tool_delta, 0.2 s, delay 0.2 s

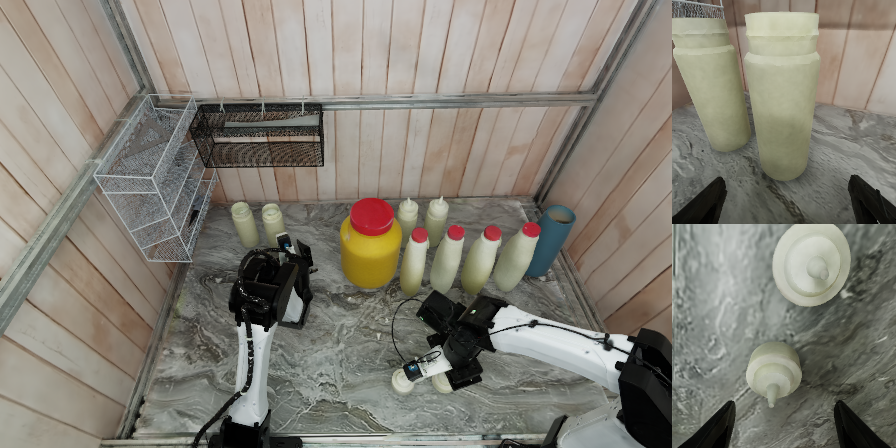R 223 843 304, -4 100 2, -33 -4 94, 73. L -181 859 659, -36 11 93, 93 0 36, 90. Camera 911, -2 75 66, 100 3 0

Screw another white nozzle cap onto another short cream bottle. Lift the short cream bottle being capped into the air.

R496493502503497497501 L500500500500500500501
